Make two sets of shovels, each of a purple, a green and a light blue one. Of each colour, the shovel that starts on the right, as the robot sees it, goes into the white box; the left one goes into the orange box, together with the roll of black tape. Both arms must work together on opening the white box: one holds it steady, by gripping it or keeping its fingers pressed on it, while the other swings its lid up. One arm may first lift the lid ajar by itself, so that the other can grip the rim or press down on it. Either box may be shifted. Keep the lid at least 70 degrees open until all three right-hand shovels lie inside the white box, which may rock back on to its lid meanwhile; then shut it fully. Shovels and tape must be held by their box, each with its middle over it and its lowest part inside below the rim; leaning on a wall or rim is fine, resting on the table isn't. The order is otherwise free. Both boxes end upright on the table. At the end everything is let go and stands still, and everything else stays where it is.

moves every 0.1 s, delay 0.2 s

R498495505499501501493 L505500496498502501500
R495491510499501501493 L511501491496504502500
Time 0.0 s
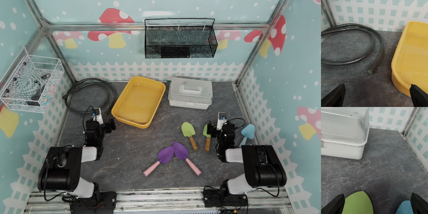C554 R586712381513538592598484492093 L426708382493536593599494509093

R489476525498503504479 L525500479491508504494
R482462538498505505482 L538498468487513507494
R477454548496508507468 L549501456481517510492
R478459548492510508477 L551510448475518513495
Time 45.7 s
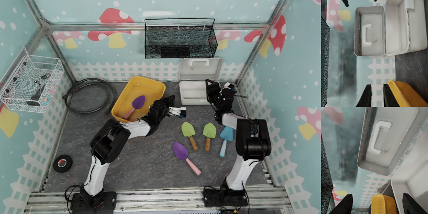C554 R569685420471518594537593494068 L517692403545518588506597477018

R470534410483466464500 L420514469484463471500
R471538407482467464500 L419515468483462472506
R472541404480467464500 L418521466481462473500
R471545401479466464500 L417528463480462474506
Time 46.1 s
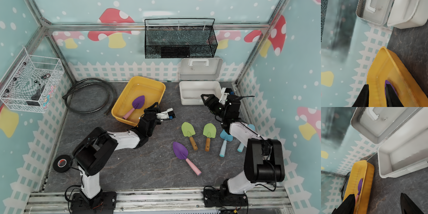C554 R562688397456540580569573501064 L494692391518523596540587471025

R474546398478467464500 L415535461478462476500
R479547396477469463495 L414540459477462477505
R484546395477470462495 L411542458476462478500
R489545395478472461500 L411544455475463479506
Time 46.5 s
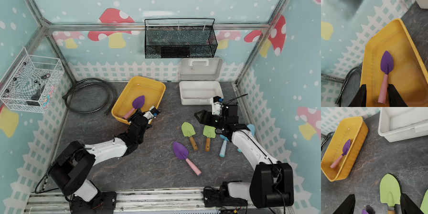C554 R552695372452566558586546520062 L472692380495535593572566479032

R494544396478473460500 L412545451474464480505
R501541402480476461500 L414546449472465480506
R506536409482479462500 L418547446471466479500
R514529430486486469500 L422547444471468478505
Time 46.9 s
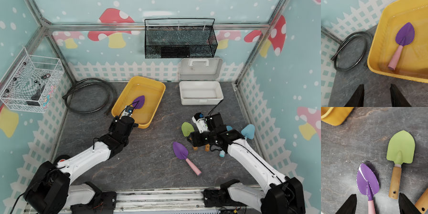C554 R542704343464587532587519545059 L446694369475553581591542501039

R519522448489493475500 L427546442470469476500
R523516469492500483500 L431544441471470475506
R522512480494503488500 L436541442471472473505
R518509485495503492500 L441535445473473472506
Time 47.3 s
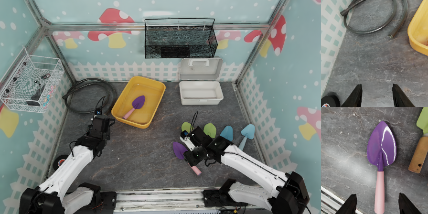C554 R541709328481596520581504559059 L418700355464574557593522530045

R515507486496503494500 L445529449476474470500
R514507486496503495500 L453528453477478471505
R513507487496502495500 L459529456478482471500
R512505489496502496500 L477525466483489476500
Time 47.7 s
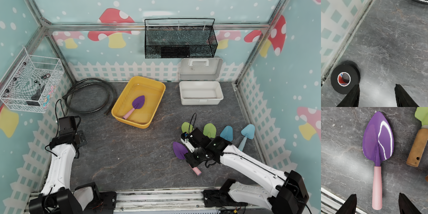C554 R542710327485597519582501558059 L393705340468590529578507562052

R507502493498501498500 L489521475487494480500
R504501496 L503517484491499486500
R501501498 L508515489493502489500
L509515490494502492500
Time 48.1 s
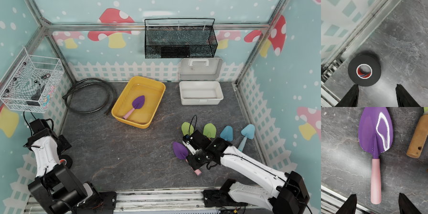C554 R545711324488598517583500556059 L384708333480597516570502572053

L508514491494502493500
L507514492494501493500
L506514492494501493500
L505512493495501494500
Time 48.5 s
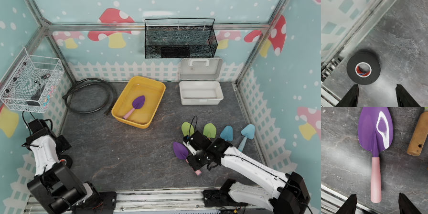C554 R545712324488598517583500556059 L385708333482597516570501571053

L504508495497501496500
L503504497
L502502498
L501502498
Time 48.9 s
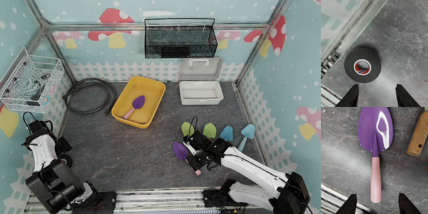C554 R545712324488598517583500556059 L386711331487598512571500570053

L501502499
L500502499
L500502499
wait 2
R501506500 L500509501
R501513501 L498517502
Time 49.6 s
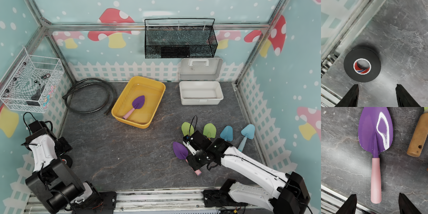C554 R545712324488598517583500556059 L386711331488599512571500570053

R501525502 L496527504
R499534504 L494532508
R498535507 L492527510502500503500
R495531509502499503500 L491520511503500504500
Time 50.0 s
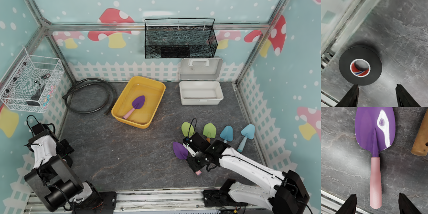C554 R546719323490598515583500556059 L387719330491599508571501570053

R492523511504499504500 L490515512504500504500
R491518511504499504500 L491515510504500504500
R492509510503499504495 L493515508503500503500
R493503509503500503495 L494514508503500503500
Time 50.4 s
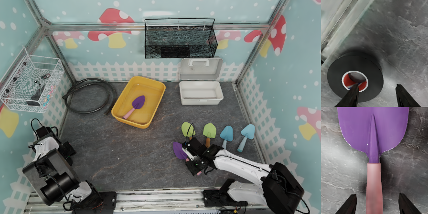C554 R547730323491599515582499557059 L386727331490599509571501570053

R495499506502500503487 L494508508503500503500
R497499504501500502489 L495503507503500503500
R499499502500500501494 L496499506502500503500
L497499505
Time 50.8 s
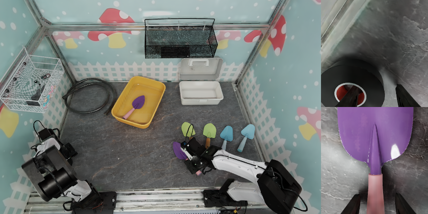C554 R545730325489598517582500557045 L385730332489599510571501570053

L497499504
L497499503
R500499501500500500490 L498499502501500501491
R500499500500500500490 L499499502501500501491
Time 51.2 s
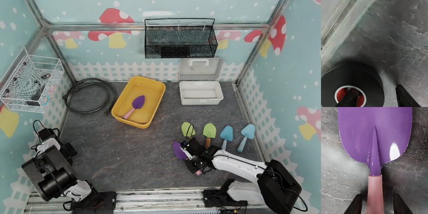C554 R545730325489598517582500557044 L384730332488599511571500570053

R499499500500500500495 L499499501500500500494
hold
hold
hold
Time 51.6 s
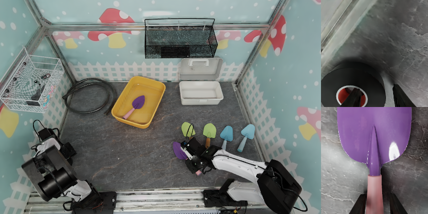C554 R545730325489598517582500557035 L384730332488599511571501570044

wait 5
R500499501500500500465 L499499501501500500460
R500499501500500501465 L500499501501500500460
R500499501500500501480 L500499501500500500472
R499499500500500501480 L500499501500500501471
R499499500500500500480 L500499500500500501471
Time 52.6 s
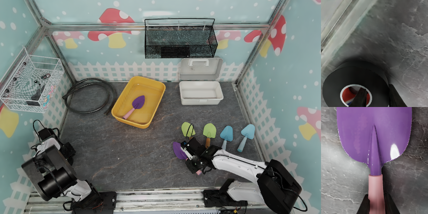C554 R545730325489598517582500557021 L384730332488599511571501570029

L499499500
hold
hold
hold
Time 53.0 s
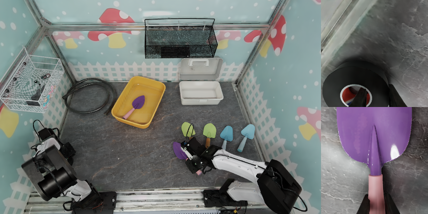C554 R545730325489598516582500557021 L384730332488599511571501570029

hold
R496491505503500502490 L498492502502500502490
R493482508505500504490 L497484504504500503490
R490461514507500506490 L497464504506500505490
R489445518508500507490 L496446505509500507490
R499438522506498502490 L503436500507500506490
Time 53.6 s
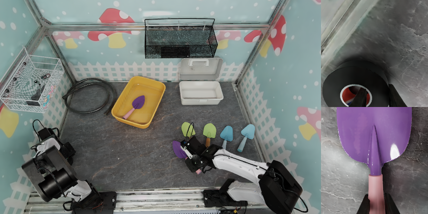C554 R543726327486597520582501557021 L384727333487598513571500570029

R511441522503495495490 L511437492503500502490
R526450527501489487490 L530458488496502496490
R534456532501484482490 L545477487490504492490
R542462540502480479490 L564494504488511491490
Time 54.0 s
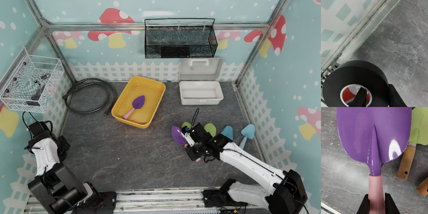C554 R542703338481594529582499557021 L384706335479595522572499570029

R547463546503476477490 L573500519488514493490
R547469553504473477490 L577499536492516497490
R545474558504471477490 L575499543495515499490
R540486565505470478490 L572498545498514501490
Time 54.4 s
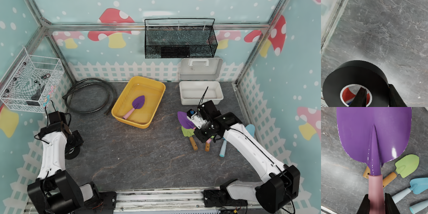C554 R555689356494594532572482567021 L408705342491598516586499552029

R536493571506470479490 L569497545500513501490
R529502576507472482490 L565497545501513502490
R523507581509475484490 L560498545501512502490
R518513583510477486490 L558498546501513502490
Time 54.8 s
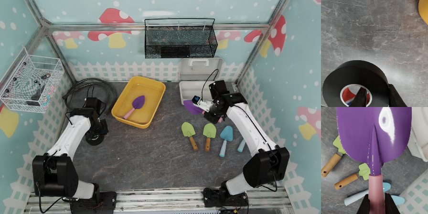C554 R568685379503593536549467581021 L434704358496599515595499530029

R516517584511479487490 L557498546501513502490
R515519585511480488490 L558499545500515502490
R515520585511481488490 L558499542499516502490
R516520585512482489490 L554503538498516503490
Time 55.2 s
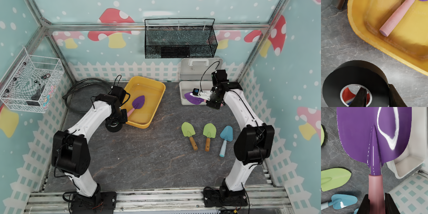C554 R573692404506590543528457586021 L455703375499598518599498513029

R515521583511483489490 L551506535498518503490
R511524571510484491490 L537517524497514503490
R507526559508486492490 L525525516496510503490
R503529541505490495490 L512534507495506503490
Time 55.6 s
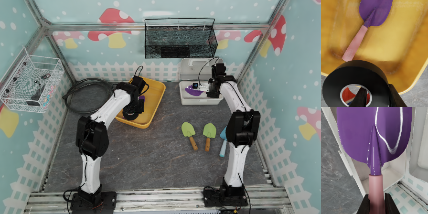C554 R579700430508585552510447584021 L474703390502598521600498497029

R500530532504493498490 L508537507497504502490
R498533524504495499490 L506539508
R497535520503497500490 L506541509
R498532518503498501490 L505540508
